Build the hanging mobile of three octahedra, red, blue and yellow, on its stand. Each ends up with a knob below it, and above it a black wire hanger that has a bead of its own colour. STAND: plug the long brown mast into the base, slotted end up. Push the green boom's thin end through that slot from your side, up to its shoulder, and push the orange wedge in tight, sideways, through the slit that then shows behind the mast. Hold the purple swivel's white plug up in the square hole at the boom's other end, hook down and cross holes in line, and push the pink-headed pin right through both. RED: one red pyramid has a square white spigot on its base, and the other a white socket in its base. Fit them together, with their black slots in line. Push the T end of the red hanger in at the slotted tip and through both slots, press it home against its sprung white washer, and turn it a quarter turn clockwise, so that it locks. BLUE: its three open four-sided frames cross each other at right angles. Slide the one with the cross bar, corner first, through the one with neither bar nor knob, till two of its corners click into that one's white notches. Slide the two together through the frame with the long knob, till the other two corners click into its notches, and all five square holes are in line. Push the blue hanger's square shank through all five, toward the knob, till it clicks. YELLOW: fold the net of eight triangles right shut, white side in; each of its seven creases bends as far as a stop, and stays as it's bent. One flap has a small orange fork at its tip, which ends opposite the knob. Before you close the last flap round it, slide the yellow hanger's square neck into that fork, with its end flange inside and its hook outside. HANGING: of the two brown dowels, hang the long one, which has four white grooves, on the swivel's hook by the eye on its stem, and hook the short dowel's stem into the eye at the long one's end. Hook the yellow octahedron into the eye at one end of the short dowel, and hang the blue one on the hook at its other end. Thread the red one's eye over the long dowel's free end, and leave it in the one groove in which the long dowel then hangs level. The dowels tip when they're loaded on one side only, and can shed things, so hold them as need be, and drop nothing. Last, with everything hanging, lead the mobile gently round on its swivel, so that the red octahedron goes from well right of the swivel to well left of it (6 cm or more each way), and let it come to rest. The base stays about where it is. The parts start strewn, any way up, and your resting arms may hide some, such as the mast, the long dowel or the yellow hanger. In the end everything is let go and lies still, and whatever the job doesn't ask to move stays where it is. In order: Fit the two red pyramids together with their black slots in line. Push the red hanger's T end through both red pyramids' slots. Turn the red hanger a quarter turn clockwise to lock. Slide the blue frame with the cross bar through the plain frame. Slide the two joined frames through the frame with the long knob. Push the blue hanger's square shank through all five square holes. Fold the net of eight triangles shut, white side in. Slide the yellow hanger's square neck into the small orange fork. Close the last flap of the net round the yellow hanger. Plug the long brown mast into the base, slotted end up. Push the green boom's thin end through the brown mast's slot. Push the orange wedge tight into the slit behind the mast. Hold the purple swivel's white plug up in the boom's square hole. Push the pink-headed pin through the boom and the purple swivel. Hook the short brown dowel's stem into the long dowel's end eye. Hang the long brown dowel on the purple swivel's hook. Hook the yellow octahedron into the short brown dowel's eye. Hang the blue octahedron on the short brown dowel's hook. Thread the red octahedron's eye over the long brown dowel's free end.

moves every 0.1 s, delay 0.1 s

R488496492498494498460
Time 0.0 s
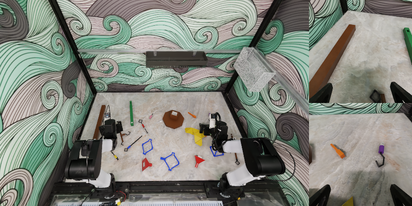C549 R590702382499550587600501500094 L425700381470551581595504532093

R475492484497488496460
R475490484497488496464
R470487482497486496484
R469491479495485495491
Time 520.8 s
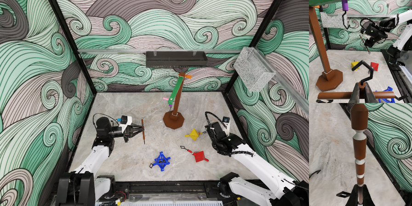C549 R600676348558557558581469450008 L486653344599500513513501401010

R463485501515503527494
R462483502515503527494
R462482503515502528494
R461481504515502528494
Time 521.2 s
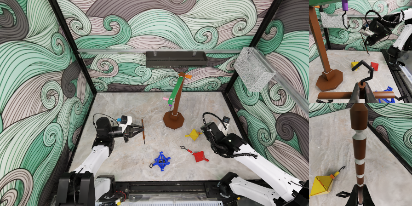C549 R589672348544561566585495448008 L486653344599500513513501401010

R461481504515502528494
R459480505515502528494
R459479505515502528494
R459477506516502529494
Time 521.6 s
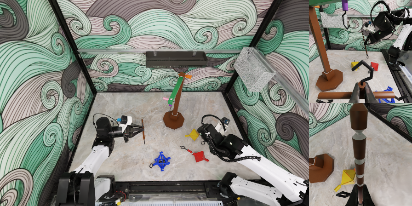C549 R577667347528562574584521450008 L486653344599500513513501401010

R458475507517502530494
R457474508518502531494
R456471509518502531494
R457469510518502531494
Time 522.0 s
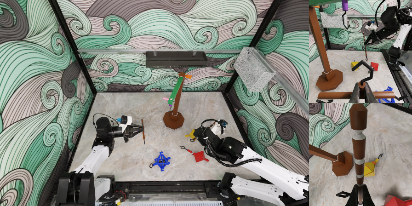C549 R565664347513558580577546455008 L486653344599500513513501401010

R458468510519503531494
R458467510519504531494
R458468510519504531494
R459469510518504530494
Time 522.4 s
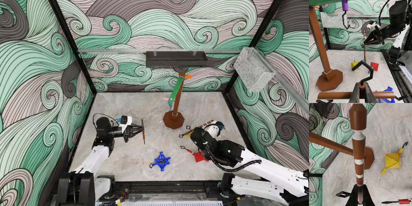C549 R553658347497548588562569464008 L486653344599500513513501401010

R460470509518504530494
R461472508517504530494
R461473508517503530494
R462471507517503530494
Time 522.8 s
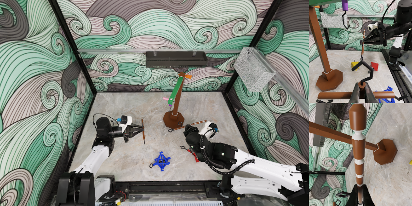C549 R540652348487534593543586474008 L486653344599500513513501401010

R473475506514503524494
R476475505513503523494
R479476505512503522494
R478479504511503521494
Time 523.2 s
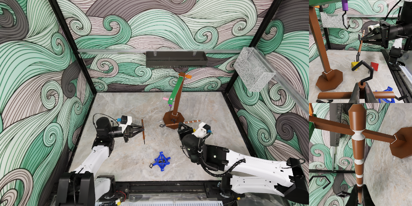C549 R531647349481521596525595484008 L486653344599500513513501401010

R483484503509502516494
R487484505508502515494
R490485506508502514494
R490487506508502512494
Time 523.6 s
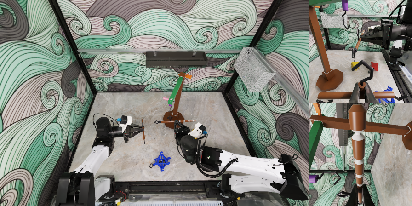C549 R526644349480512597512599491008 L486653344599500513513501401010

R491489506507501511494
R494490505506501509494
R497491507505501507494
R500493509504501505494
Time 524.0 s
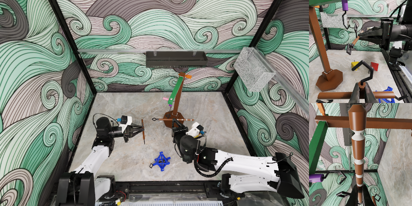C549 R523642351479506598504600495008 L486653344599500513513501401010

R501496509503501504494
R501497508503500503494
R499499505502500502494
R498499504
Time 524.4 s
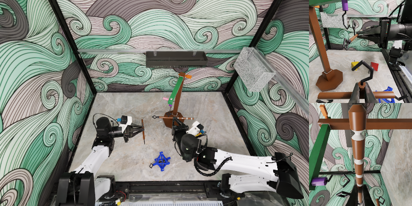C549 R524641352480504598502600496008 L486653344599500513513501401010

R498499504
R498499504
R498499503
R499498501
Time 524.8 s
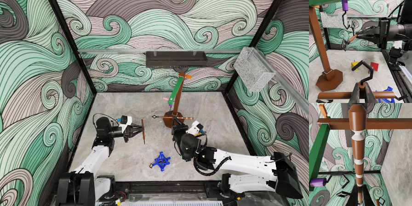C549 R523641353480504598501600497008 L486653344599500513513501401010

R500498500
hold
hold
hold
